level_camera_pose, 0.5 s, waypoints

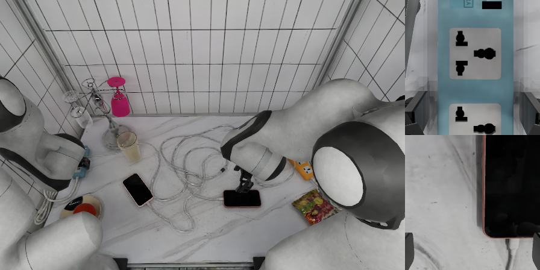R 131 811 433, -30 95 0, -2 0 -100, 85. L -555 869 524, -4 97 25, 99 0 16, 65. Camera 892, -1 78 63, 100 1 0
R533703358470595500498500400085 L361717381496597525599500516065

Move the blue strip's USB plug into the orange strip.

R529701359469595500501500400045 L362717381497597525599500515025
